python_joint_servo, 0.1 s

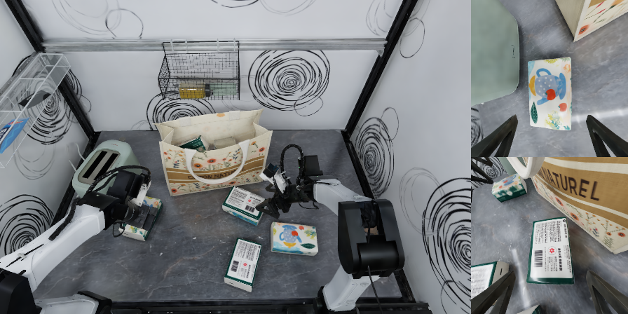R joints 3 97 55 -25 -49 -44, 342 -159 105, 22 76 -61, 88 -43 -21, 92. L joints -19 74 49 -42 -12 2, 286 248 113, 44 8 -90, -26 -94 -21, 94. Camera -127 -51 879, 64 -1 -77, -1 -100 1
right.servo_j([0.047, 1.685, 0.967, -0.445, -0.849, -0.770])
right.gripper.move(0.092)
left.servo_j([-0.326, 1.290, 0.850, -0.728, -0.216, 0.035])
left.gripper.move(0.094)

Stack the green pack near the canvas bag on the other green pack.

right.servo_j([0.109, 1.749, 0.927, -0.292, -0.826, -0.700])
